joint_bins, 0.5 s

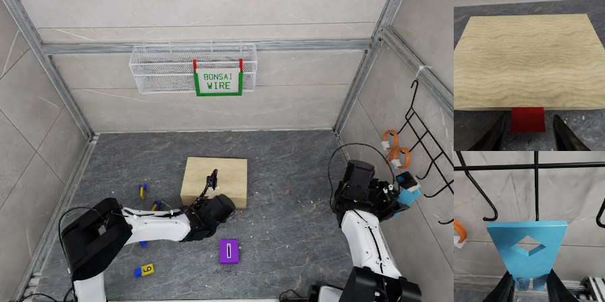R joints -18 67 41 -8 62 32, 232 -538 239, 9 -96 -26, -100 -8 -3, 38. L joints -56 109 61 -4 -38 -37, 331 -9 78, 78 -6 -62, -8 -100 -1, 55. Camera -129 -58 885, 65 0 -76, -1 -100 -1

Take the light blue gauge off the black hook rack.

129 128 128 128 128 128 0 128 128 128 128 128 128 150
